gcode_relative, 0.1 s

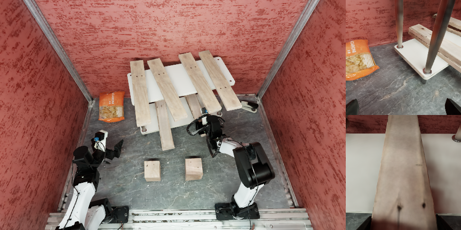R 458 -181 105, 84 21 -50, 24 -97 0, 65. L 313 278 189, 89 -37 -27, -38 -93 1, 93. Camera -99 -18 1005, 56 0 -83, -3 -100 -2

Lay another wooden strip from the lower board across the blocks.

T1 G91 G1 X-1.3 Y-0.6 Z-2.4 A-0.1 B0.3 C0.2 S46.6
T2 G91 G1 X0.0 Y0.0 Z0.0 A0.0 B0.0 C0.0 S92.9
